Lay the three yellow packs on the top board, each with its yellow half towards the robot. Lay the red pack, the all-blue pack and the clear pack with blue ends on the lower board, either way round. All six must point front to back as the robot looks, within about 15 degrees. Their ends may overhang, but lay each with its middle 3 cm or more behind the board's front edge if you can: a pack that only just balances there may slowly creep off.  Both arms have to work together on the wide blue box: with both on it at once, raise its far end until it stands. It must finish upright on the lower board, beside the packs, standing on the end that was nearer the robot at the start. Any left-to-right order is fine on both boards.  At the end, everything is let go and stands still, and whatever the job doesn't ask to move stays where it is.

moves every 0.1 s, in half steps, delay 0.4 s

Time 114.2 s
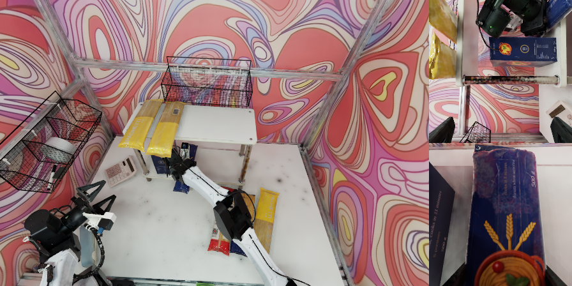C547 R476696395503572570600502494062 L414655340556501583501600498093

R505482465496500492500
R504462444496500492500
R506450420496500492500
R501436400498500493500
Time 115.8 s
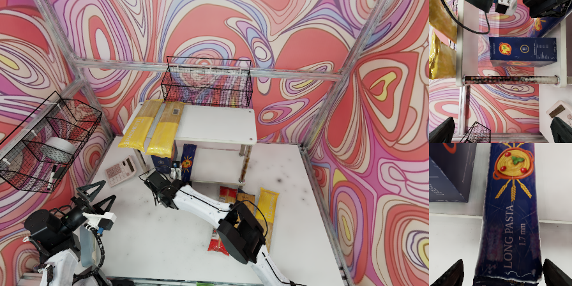C547 R471690362501573568600500498077 L414655340556501583501600498093

R588480461504514498500
R590480468503514500500
R593480475504514501500
R598484474504514501500
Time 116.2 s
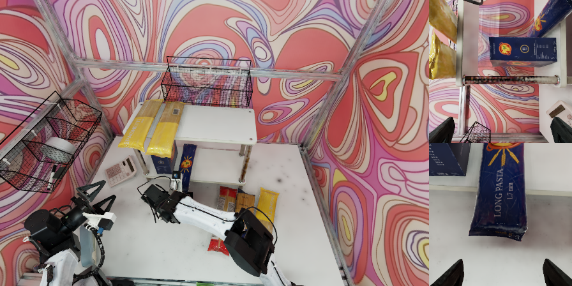C547 R475689350502574567600500497077 L414655340556501583501600498093

R598488471504514501500
R595490471502512501500
R592492472502512501500
R594496470502512501500
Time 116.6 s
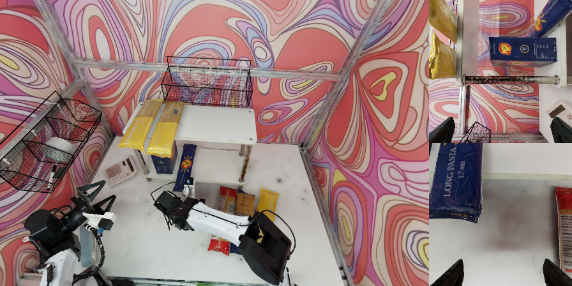C547 R488691345506575565600499493077 L414655340556501583501600498093

R592498469500510500500
R586502467499510502500
R561496475499506502500
R549504478498504499500
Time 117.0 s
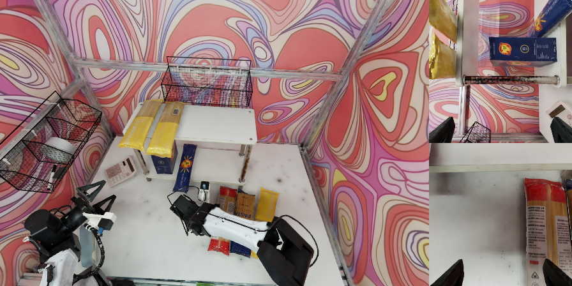C547 R502693342509576565599498487077 L414655340556501583501600498093

R542510480498504499500
R544516477
R543512478
R534506481
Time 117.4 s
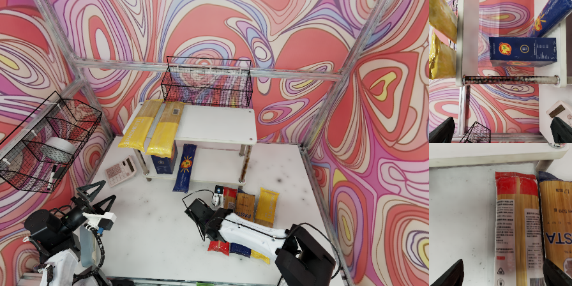C547 R513695338511576564599499483077 L414655340556501583501600498093

R527500486
R521502486498500499500
R519506487
R517508485
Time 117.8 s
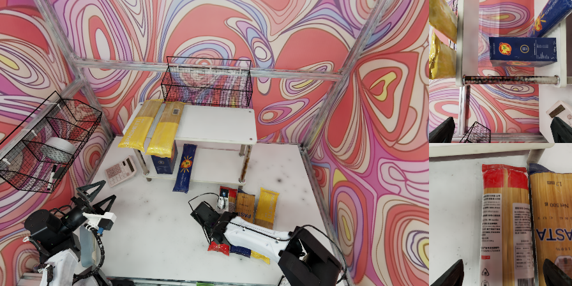C547 R518698337513577563598499481077 L414655340556501583501600498093

R520512485
R519510487
R517506485
R516502487497500495500
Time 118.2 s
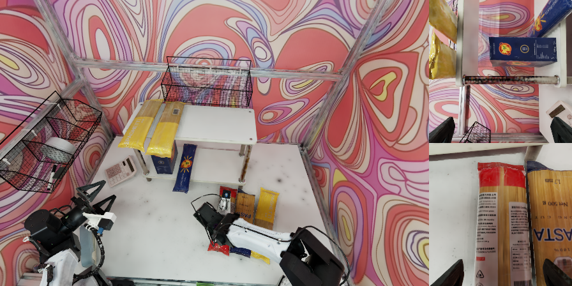C547 R520700337512577563598501481077 L414655340556501583501600498093

R516500487498500493500
R517500485498500493500
R517500485498500493500
R517500485498500493500
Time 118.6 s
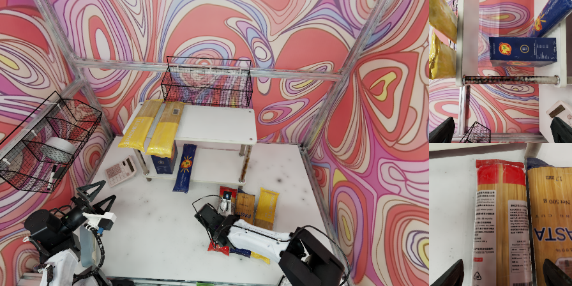C547 R520701336511577563598501481077 L414655340556501583501600498093

R517500485496500492500
R517502485496500492500
R517500485498500493500
R516500487498500493500
R516500487498500493500
R514498489498500493500
R514498489498500493500
R514498489498500493500
R514498489498500493500
R514498489498500493500
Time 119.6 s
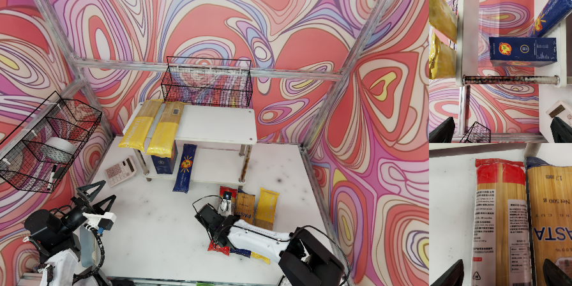C547 R520702336511577563598501481077 L414655340556501583501600498093

R514498489
R512496492
R508496496
R506496499
R506496499
R503496500
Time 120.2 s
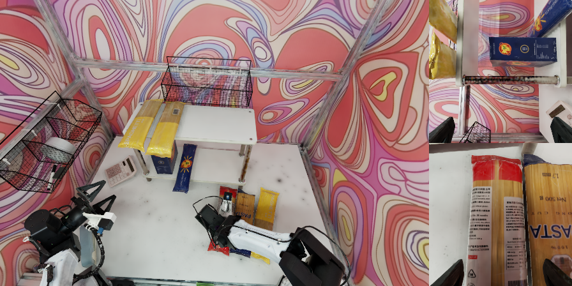C547 R522702335513577562598499481077 L414655340556501583501600498093

R504496501
R504496501
R503496500
R497508510503504503517
R488522521505506507517
R485540524504508508509
R485554524502506507500
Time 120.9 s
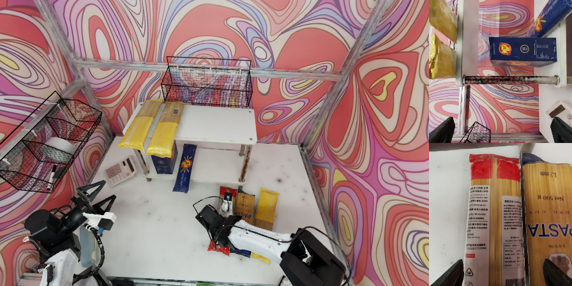C547 R522702335513578562598499481077 L414655340556501583501600498093

R493556518499506504500
R496552512498504506500
R482538509500502510500
R478534505498500509500
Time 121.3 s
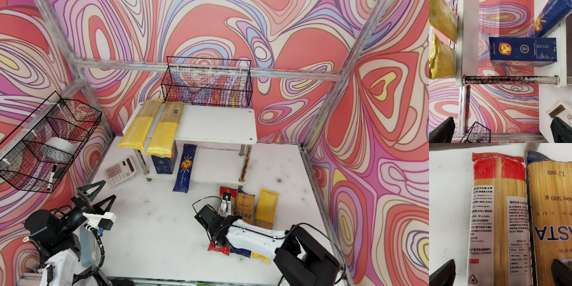C547 R521705337513577562598499480093 L414655340556501583501600498093

R465524508498500512500
R451514509499498514500
R440506513501498518500
R429498517502498523500
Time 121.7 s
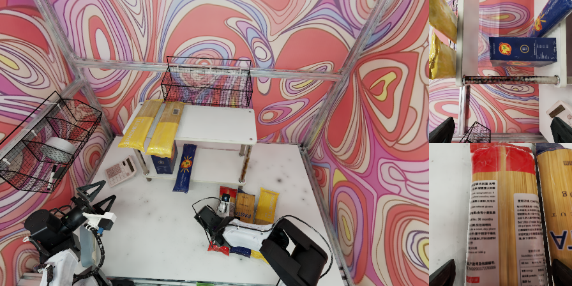C547 R519711339512577563598501479093 L414655340556501583501600498093

R435492517504498521500
R448490517506498518500
R476492511505498509500
R497496507503498503500
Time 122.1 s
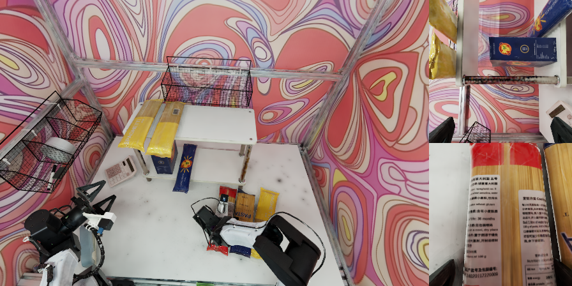C547 R518713339513577562598500479094 L414655340556501583501600498093

R505496507503498500500
R510502500500496497500
R514504496498496496500
R514504496
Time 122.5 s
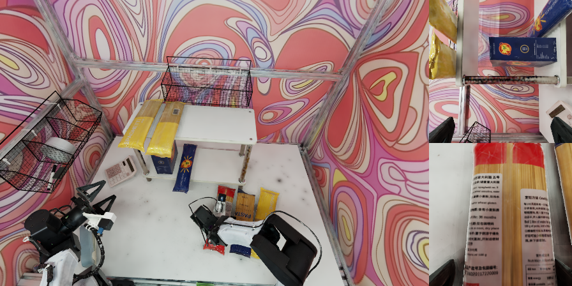C547 R516713340511578562598502479094 L414655340556501583501600498093

R515508494495498496500
R513508493495498496500
R513514490492498494500
R514518486489498494500
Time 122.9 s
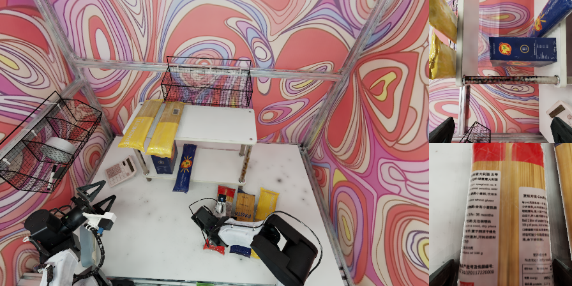C547 R517714339512577562598500481094 L414655340556501583501600498093

R515520484489498494500
R515520484489498494500
R515520484489498494500
R515520484489498494500
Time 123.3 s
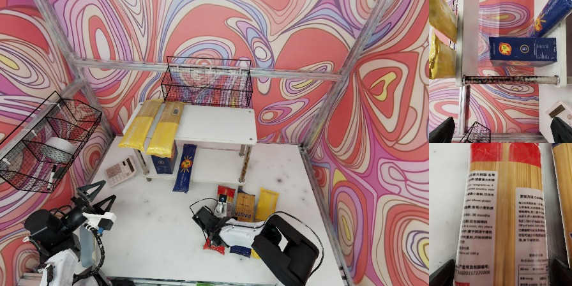C547 R517714339511577562598500482094 L414655340556501583501600498093

R515520484489498494500
R515520484489498494500
R515520484489498494500
R515520484489498494500
R515520484489500494500
R515520484489500494500
R515520484489500494500
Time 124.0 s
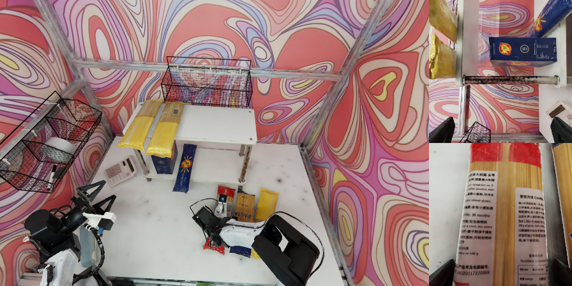C547 R517714339511577563598501482094 L414655340556501583501600498093

R515520484489500494460
R514520483489500494460
R514520483489500494460
R513518484489500494460
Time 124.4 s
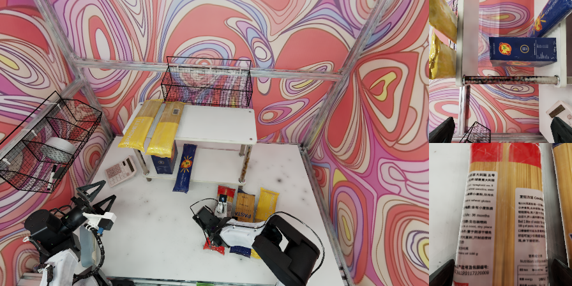C547 R517714339511577563598501482094 L414655340556501583501600498093

R511518486489500494460
R511518486491500495460
R511518486491500495490
R511518486491500495490
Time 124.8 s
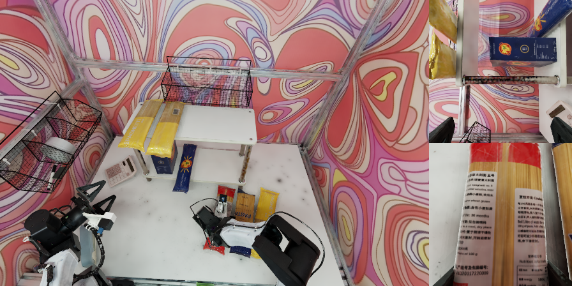C547 R517714339511577563598500482074 L414655340556501583501600498093

R511518486491500495490
R511518486489500494490
R511518486491500495490
R511518486491500495490
R511518486489500494490
R511518486491500495490
R506508489495500496490
R502498491498502499490
R490468500508504506490
R478440505517506511490
R472412509524508515490
R461384517534510522490
R457362522538510526490
R457348527538512526490
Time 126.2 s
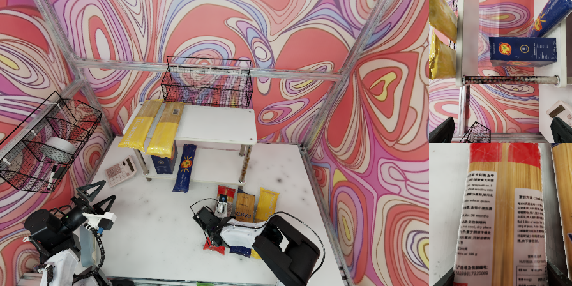C547 R518714339512578562598500482074 L414655340556501583501600498093

R463366537538512523490
R467368535535512520490
R474368525533512516490
R464364525531510515490
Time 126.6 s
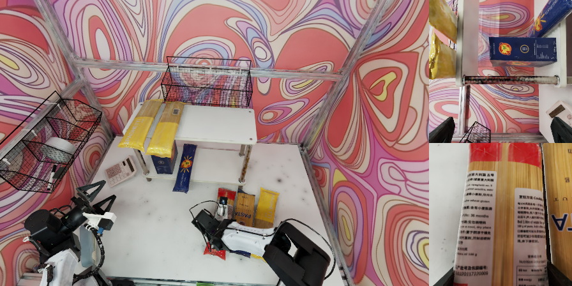C547 R517708334511579561599500483074 L414655340556501583501600498093

R449360531535508518490
R434370544536506519490
R427384549535504518490
R420396554533502516490
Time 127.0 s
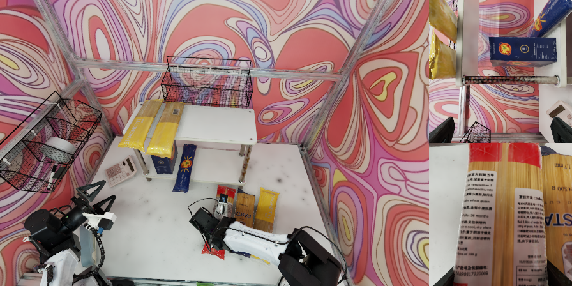C547 R516700332510579561598501483074 L414655340556501583501600498093

R413406556531500515490
R412410555531500515490
R409406555531498515490
R418406557530498517490
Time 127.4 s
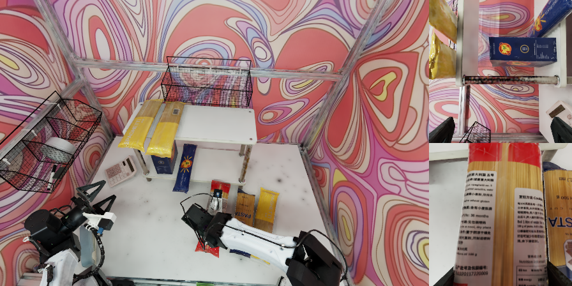C547 R509690333506578563599504485074 L414655340556501583501600498093

R427406562530498517490
R447412565530502517490
R459420567530502517490
R468424572530504517490
